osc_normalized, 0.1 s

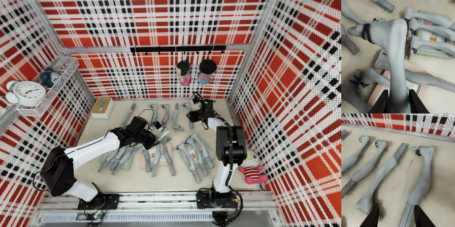R 491 -215 115, 63 46 -63, 43 -88 -21, 50. L 280 7 140, 27 -58 -77, -83 -54 12, 27. Camera -128 -83 876, 64 1 -77, -1 -100 -2

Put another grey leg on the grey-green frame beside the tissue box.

[0.099, -0.029, -0.065, -0.011, -0.013, -0.086, -0.04, -0.026, 0.026, -0.013, -0.020, 0.046, 0.228, 0.86]
